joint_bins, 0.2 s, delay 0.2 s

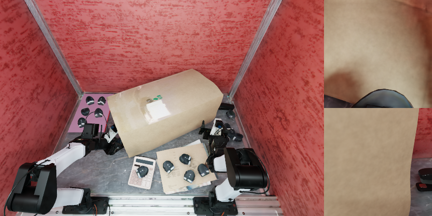R joints -1 91 14 75 6 3, 375 -333 142, 99 -13 -5, -13 -99 -2, 91. L joints -4 77 35 -16 34 30, 287 187 72, 39 -59 -71, -74 -66 15, 55. Camera -122 -45 878, 64 -1 -77, 0 -100 1

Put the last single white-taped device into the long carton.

128 128 128 128 128 128 255 119 154 144 139 119 122 44
